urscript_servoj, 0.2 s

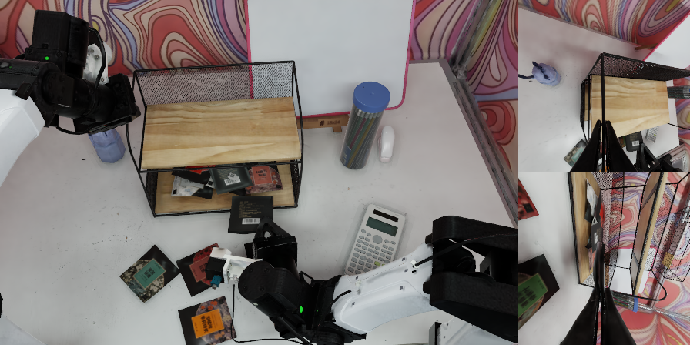R joints 72 94 29 33 60 -62, 243 -35 100, 96 13 -25, 25 2 97, 6. L joints -13 91 91 -53 11 -21, 399 183 241, 52 -32 -79, 0 -93 37, 4. Camera -120 -1 790, 57 -3 -82, -6 -100 -1
servoj([1.2540, 1.6447, 0.5141, 0.5822, 1.0464, -1.0790]) # right
rq_move(238) # right
servoj([-0.2190, 1.5947, 1.5865, -0.9250, 0.2005, -0.3716]) # left
rq_move(245) # left

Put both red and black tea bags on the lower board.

servoj([1.0781, 1.7770, 0.5658, 0.7962, 0.9285, -1.2519]) # right
rq_move(255) # right
servoj([-0.2189, 1.6068, 1.6069, -0.9684, 0.2069, -0.3638]) # left
rq_move(255) # left
